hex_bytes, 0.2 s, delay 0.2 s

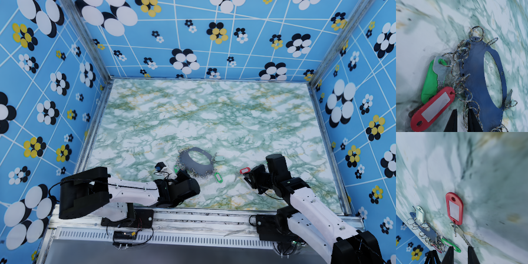R 198 883 288, -51 77 38, 32 58 -75, 14. L -67 886 303, 17 66 73, 62 -65 45, 11. Camera 918, -1 87 50, 100 1 0

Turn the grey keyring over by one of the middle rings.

7FC8138347FA7F2807DDE7FD7F48027FE808807E3F
